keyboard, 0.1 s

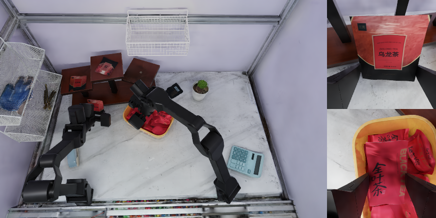R -81 856 445, -29 94 19, 57 1 82, 46. L -314 881 470, 9 58 81, 99 1 -12, 74. Camera 967, 2 87 49, 100 -2 0

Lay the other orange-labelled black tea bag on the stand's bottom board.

R> a5 f11 w4 k1 l1 x5 L> a2 f7 w18 i1 q2 x2
